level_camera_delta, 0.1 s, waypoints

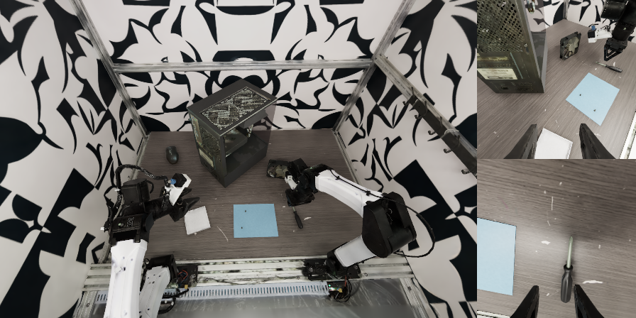R 249 808 367, -6 100 3, 97 5 25, 36. L -153 629 311, 65 47 59, 67 0 -74, 44. Camera 887, 1 80 60, 100 -1 0

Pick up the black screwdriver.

R517506499495505494501 L500500500500499498501
